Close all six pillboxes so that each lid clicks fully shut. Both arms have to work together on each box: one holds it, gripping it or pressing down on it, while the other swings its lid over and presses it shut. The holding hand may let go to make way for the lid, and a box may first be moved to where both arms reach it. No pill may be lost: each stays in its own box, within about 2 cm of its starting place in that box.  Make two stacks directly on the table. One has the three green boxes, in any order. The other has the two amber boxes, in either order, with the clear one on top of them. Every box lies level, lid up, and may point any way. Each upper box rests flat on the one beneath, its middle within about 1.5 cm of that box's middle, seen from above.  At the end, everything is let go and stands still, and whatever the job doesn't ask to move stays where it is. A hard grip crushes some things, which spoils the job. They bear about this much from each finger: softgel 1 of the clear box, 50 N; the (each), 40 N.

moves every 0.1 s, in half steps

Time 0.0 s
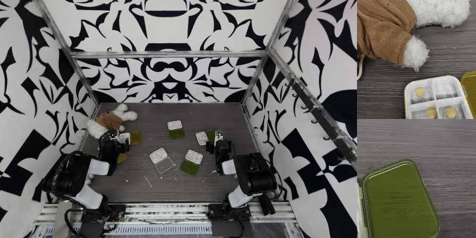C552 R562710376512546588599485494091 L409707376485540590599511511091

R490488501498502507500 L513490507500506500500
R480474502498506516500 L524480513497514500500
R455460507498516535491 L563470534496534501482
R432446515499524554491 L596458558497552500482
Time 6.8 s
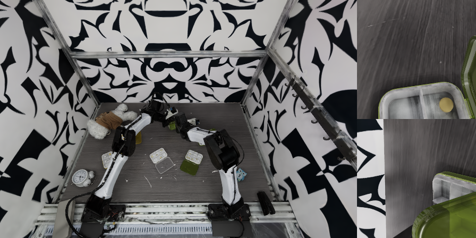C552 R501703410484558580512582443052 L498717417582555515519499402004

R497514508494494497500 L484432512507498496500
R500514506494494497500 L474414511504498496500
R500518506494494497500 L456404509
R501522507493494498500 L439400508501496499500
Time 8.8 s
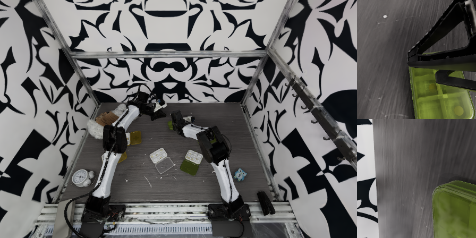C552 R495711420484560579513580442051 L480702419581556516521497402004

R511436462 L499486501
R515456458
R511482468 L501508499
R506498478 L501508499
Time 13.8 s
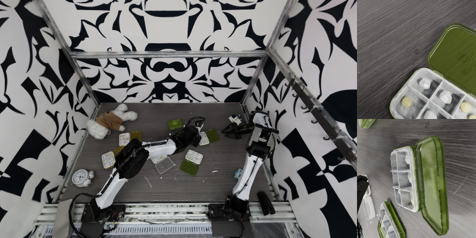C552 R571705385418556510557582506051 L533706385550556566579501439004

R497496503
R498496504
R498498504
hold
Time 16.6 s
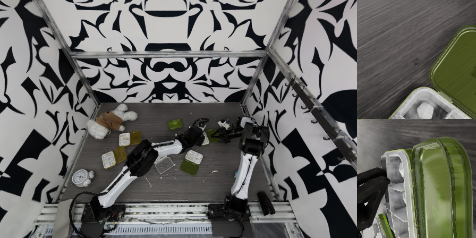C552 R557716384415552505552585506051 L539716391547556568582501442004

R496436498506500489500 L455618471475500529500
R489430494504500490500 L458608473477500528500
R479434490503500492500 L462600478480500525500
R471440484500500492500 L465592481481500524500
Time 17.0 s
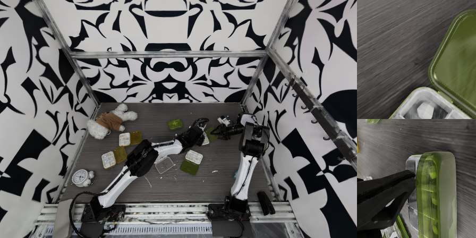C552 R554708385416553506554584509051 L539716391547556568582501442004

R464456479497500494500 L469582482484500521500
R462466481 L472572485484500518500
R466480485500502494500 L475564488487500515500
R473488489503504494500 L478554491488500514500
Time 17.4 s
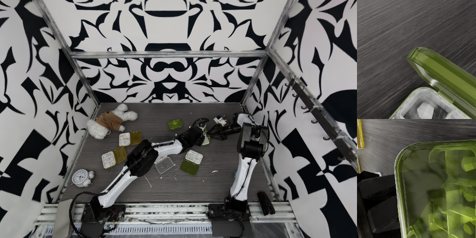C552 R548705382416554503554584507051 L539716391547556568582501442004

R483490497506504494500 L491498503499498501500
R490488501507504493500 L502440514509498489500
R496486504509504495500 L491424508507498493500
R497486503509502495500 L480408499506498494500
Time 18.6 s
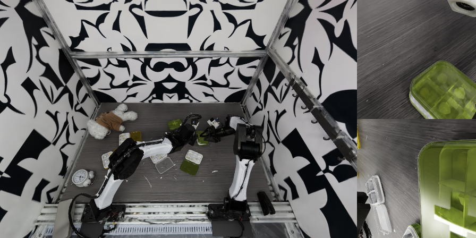C552 R538709380416555502555583505051 L526702385546557568583501444004

R479524507507504493500 L480474491
R494546503503504489500 L486474494
R509556497499504484500 L490474496
R516560493496502482500 L492474497
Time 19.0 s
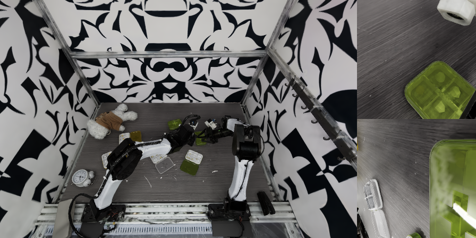C552 R534711380416555503555583505051 L524702384546557568583501444004

R511538500500502486500 L492474497
R508522503504502490500 L492474497
R507488510507502496500 L494476500
R507454513511502500500 L497484500
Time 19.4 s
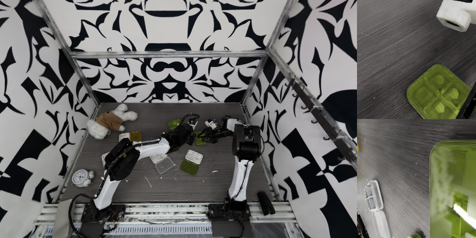C552 R534711380416555504555584505051 L524699384547556568582501443004

R522444518511502497500
R536434521510502496500 L499508499
R542440518510500496500 L499510499
R546456511507500496500 L500508500
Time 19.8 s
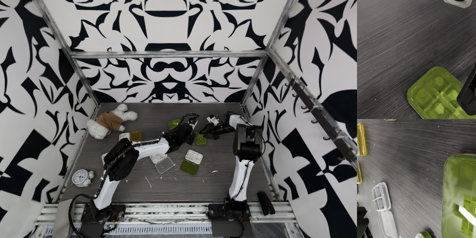C552 R538704383416554506555583508051 L524698384547555569582501442004

R533476499 L500506500
R519492493 L500506500
R510502493 L500506500
R510502496 L500506500
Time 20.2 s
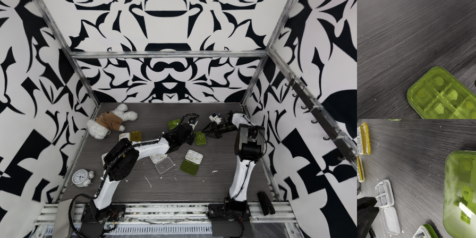C552 R540702383416554505554584508051 L524698384547555569582501442004

R508504500 L500506500
R508504500 L500506500
R508504500 L500506500
R507502502 L500506500
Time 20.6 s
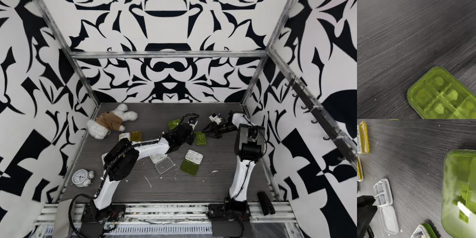C552 R540702383417555505555583508051 L524698384547555569582501442004

R507502502 L500506500
R503500500 L500506500
L500506500
L500506500
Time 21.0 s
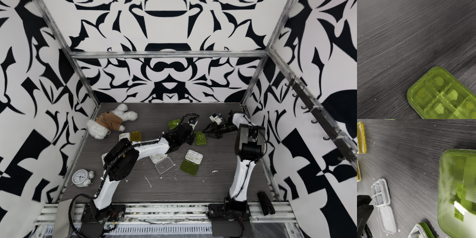C552 R541702383417556505556582508051 L524698384547555569582501442004

L500506500
L500506500
L500504500
L500504500
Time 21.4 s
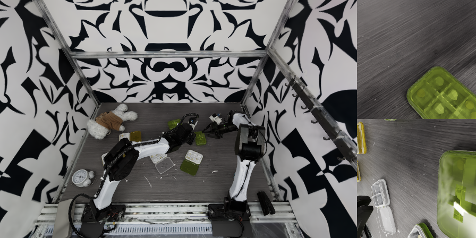C552 R541702383417556506556582509051 L524698384547555569582501442004

L500504500
hold
R500496500
R499496501
R499496501
R499496501
R500496500
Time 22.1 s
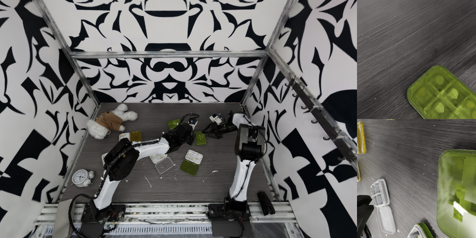C552 R541703383417556505556582508051 L523699384547556568582501442004

R499496501
R499496501
R499496501
R499496501
R496498493506498500500 L498496486504504507500
R493500487510496499500 L497492470507510516500
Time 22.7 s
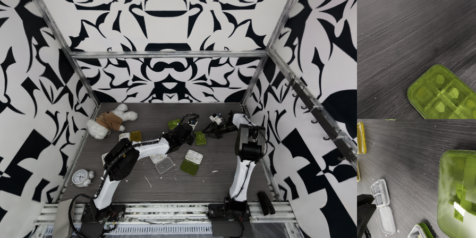C552 R541702382417556506556582509051 L523699384547556568582502442004

R487504469523490498485 L492488436517522536516
R480506458534484495485 L485482403527532552516
R474510450547478494470 L484464369538544566531
R469510450555474492478 L484442361545550570523
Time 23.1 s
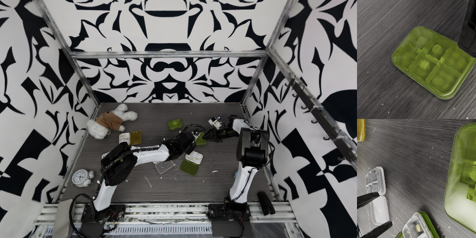C552 R538703373418556508557579523021 L522702368543562566567528431035

R467512451561472492480 L478438364550552573522
R467514454564470489491 L472450369552552578510
R469514455565470490500 L464472372552550583506
R469514455565472490500 L461484372552548586500
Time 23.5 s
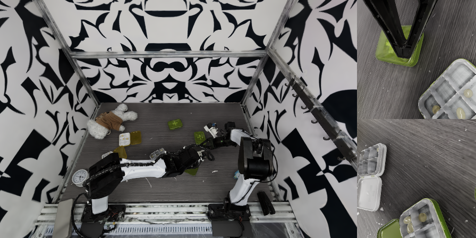C552 R533704362418556512554567551004 L522697345540561568528563427051

R473514460562474490500 L458498380549546583500
R474512464560476490500 L458502391546542578500
R479510478550478491500 L460516420539532562500
R483510485543482493500 L463526441531524547500
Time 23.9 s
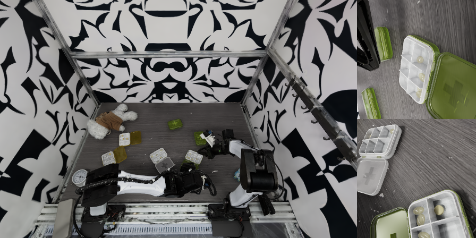C552 R529705354418555516549552569004 L519700328536561571489578439051

R490508496531488492500 L470522471522512529500
R492510497523492495500 L478516488515506516500
R494506503514494495500 L487506501510502507500
R497508506509496497500 L490502501506500503500
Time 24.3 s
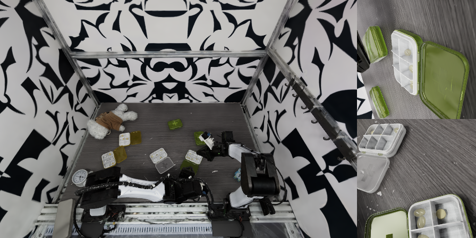C552 R528705352419555519547542578004 L517703324533559573475581446051

R498508504506496497500 L491502503
R498508504 L492502500
R499508501 L492504500
R499508501 L492504500
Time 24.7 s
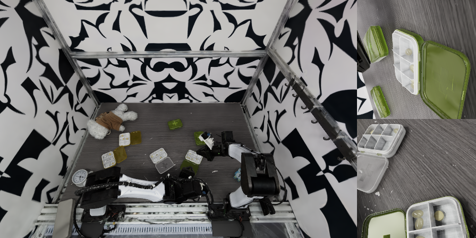C552 R528705353419555520546540579004 L516703324533559574475581447051

R499508501 L492502500
R500508500 L494500500
R500508500
R500506500 L500496500
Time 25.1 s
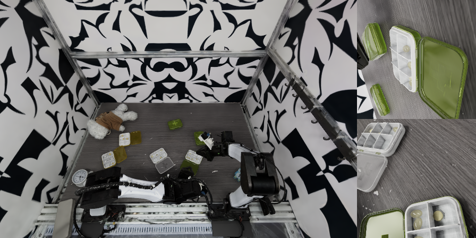C552 R528706353419555520546539580004 L516704324532559574475581447051

hold
hold
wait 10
R494514511500502500500 L503508503
R489526524 L506518506
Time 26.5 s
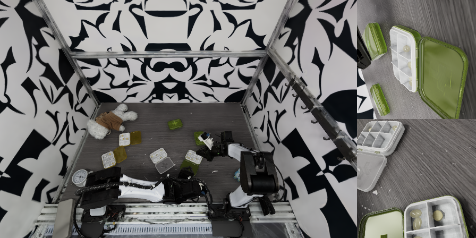C552 R527707353419555519546540579004 L516704324532558574475581447051

R488544531500504500500 L508536509500504500500
R491550537500506500500 L512554510
R495542532504508499500 L512568513
R497534525506506500500 L512576516
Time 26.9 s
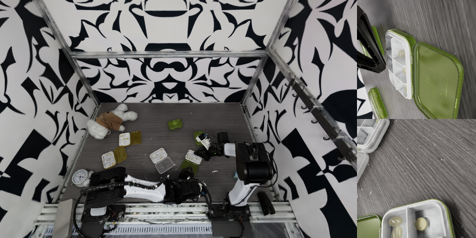C552 R525715357419556519547542578004 L516709325533557575475582448051

R501528513503506497500 L507570513497504506500
R506532497496506496500 L504564510496504507500
R510540482489506491500 L498560507494504508500
R513546473483506488500 L494558506493504513500
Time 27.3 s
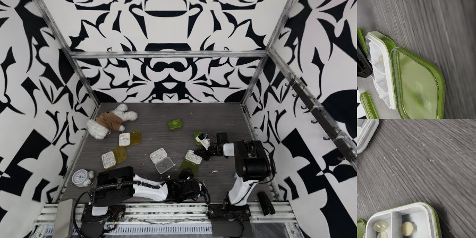C552 R526717359420556521548540578004 L516715327533558575473581448051

R516552468481506485500 L491556508491504514500
R521562461476508481500 L493552513491502514500
R522566457474508481500 L498546518491502511500
R524570453472508479500 L502546523493502513500
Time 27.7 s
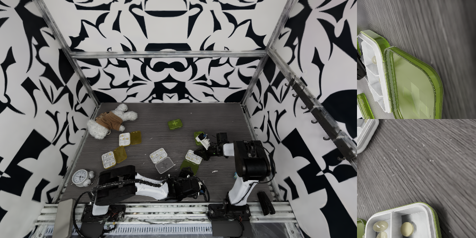C552 R525717359420556521548540578003 L516717330532559574472580447051

R527576450469510477500 L508544526494504511500
R528580446468510475500 L511542526494504511500
R525576448469510477500 L513536526493504510500
R525572451471508478500 L516530529494504508500
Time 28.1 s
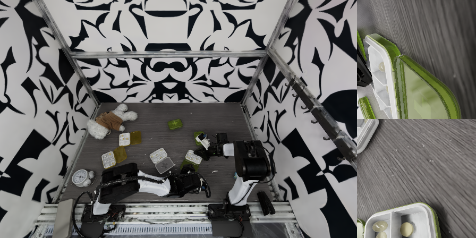C552 R525718359420556521548540578003 L519717334532559574473581448051

R522568454472508479500 L519508523497504503500
R522564457474508481500 L525486518499504499500
R519560459475508482500 L528468512499504496500
R518556464476508484500 L528452512
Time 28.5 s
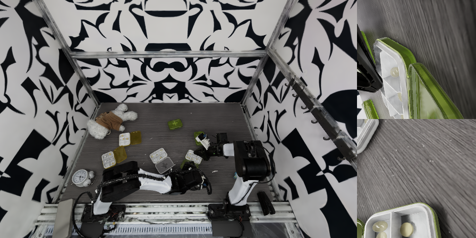C552 R525718359420556521548540578003 L521715337533559574473581448051

R516550465478506485500 L524446516
R515546469480506488500 L519442520
R513542471483506488500 L521442527
R512538475485506490500 L522446532
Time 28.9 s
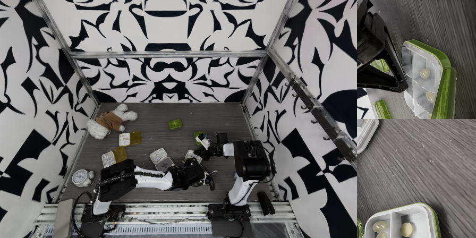C552 R525718359420556521548540578003 L523708340533558574474581448051

R511534476486504491500 L523458536
R509530480487504493500 L525468537
R508526482489504494500 L522484535
R507522485492504494500 L519500529496504504500
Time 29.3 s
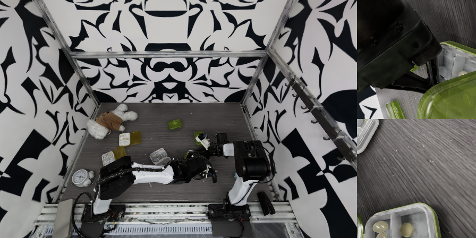C552 R525717359420556521548540578003 L526701346534557575476582448051

R503496494499502501500 L515514519496504507500
R498468504506498506500 L515522513496504507500
R510446507506498506500 L514526509496504507500
R520424509504500504500 L511528509494504506500
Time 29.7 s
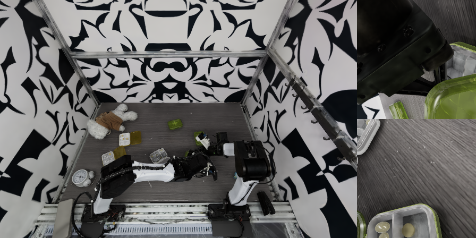C552 R525717359420556520548540578003 L527700347533557575475582449051

R534412512 L512526510494504506500
R546418508501500504500 L514524512496504504500
R551438501494498503500 L517526515496504504500
R551454493491496503500 L518530519496504504500
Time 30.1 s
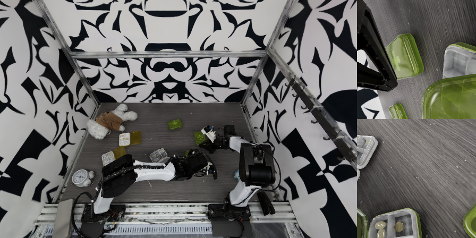C552 R533704365421556524550537578003 L527701349533558575474582448051

R544464488493494504500 L525532529
R538474488494494506500 L529534536
R527488485493494507500 L530538540
R519494485493496507500 L530544538
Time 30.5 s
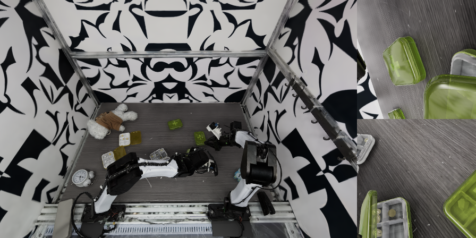C552 R540701366421558523550537579003 L529704354532559574473581448051

R509494486496496507500 L518570522491504505500
R504492490497498508500 L508592506488506511500
R502490493498498507500 L495604491485508517500
R502490496498500507500 L482614481481508524500
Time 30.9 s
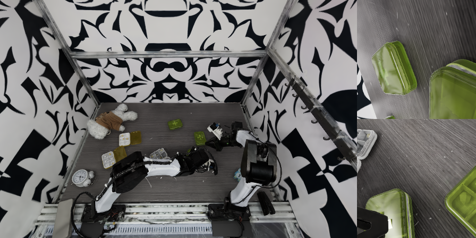C552 R541701365421558521549538579003 L530710356531560574472580447051

R500490497498500507500 L492576488487506515500
R500492497498500507500 L503538497494504506500
R500492497498500507500 L511490503499502496500
R499494499 L521444508505500487500
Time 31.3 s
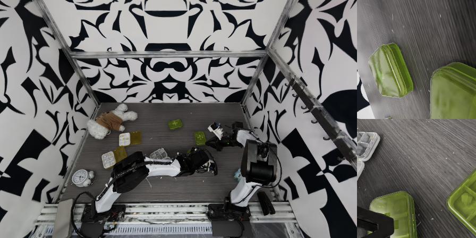C552 R541700365420556521548539578003 L530711356531560574471580447051

L514436492502502490500
L505430476502502493500
L497436470500502494500
L492456466
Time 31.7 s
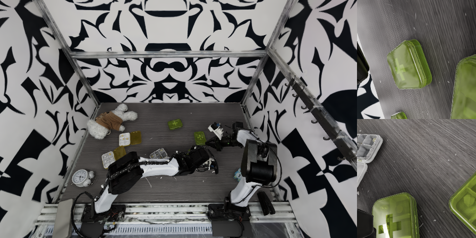C552 R541700365419555521547540578003 L530702355534558574474582449051

L492488472
L492508483
L495510491
L497504494
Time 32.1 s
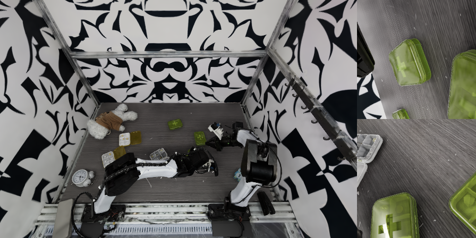C552 R541700365419555521547540578003 L529701352534558574473581448051

L499504496
L500502494
L502502496
hold
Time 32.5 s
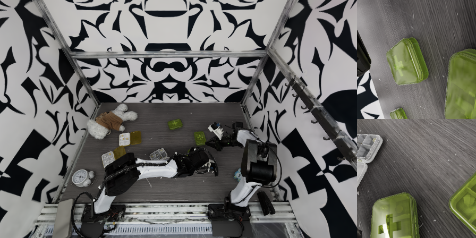C552 R541700365419555521547540578003 L529701352533559574474581447051

hold
hold
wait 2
R488502490494508503500 L486500500493498493500
R474502481490516507500 L470502501485496487500
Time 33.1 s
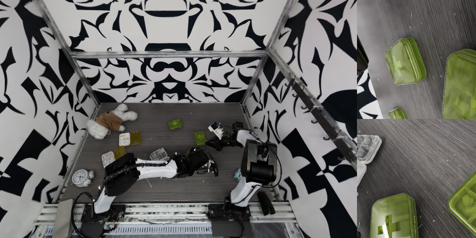C552 R541701365419555521549542577003 L528702351533560573474580446051

R444506459476534515516 L435504501467490471485
R417496444465548522516 L414496505454486455485
R394488441458562529531 L385494513441480440469
R390486450453576531523 L382492513432478429477
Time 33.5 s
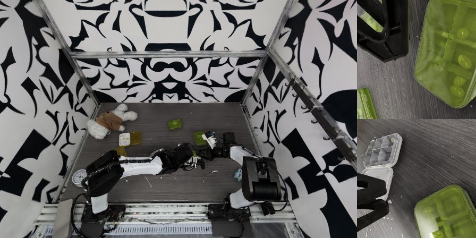C552 R529703351418553522554558561029 L513704351536568564488571431027

R389486462448588533523 L388496504427480423480
R384488462444600537511 L395500495424484420491
R377484457440608541506 L401500489424486420500
R374480454438618545500 L404498486426488419500
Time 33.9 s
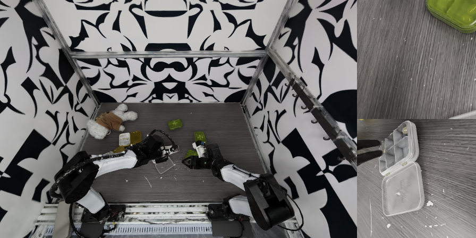C552 R508707337422556529562575524052 L485706354552573544527535410004

R381476462439624547500 L414494485431492422500
R392472468444628548500 L423490482435496423500
R418472487452620545500 L443484480446500435500
R445474506462610541500 L458482479458504444500
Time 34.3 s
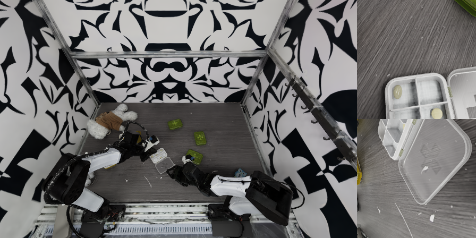C552 R489709322430560539557580479052 L468707355569565531545495411004

R474466533479590536500 L482480478471508458500
R495460547492570530500 L494486476478510468500
R507466543501550521500 L503492477486512480500
R506472533505532514500 L505498482490510487500
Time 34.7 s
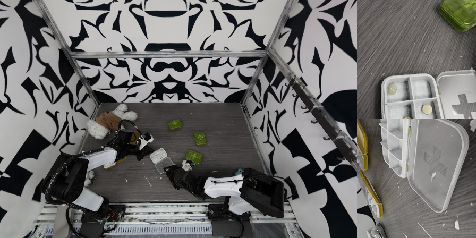C552 R486707325438558553540581458052 L466704354578557525542482411004

R506478524507522510500 L505502485492508491500
R507480521507516507500 L502504487493506493500
R504480518508514506500 L502506490494506494500
R504480518508512506500 L500506492494504494500
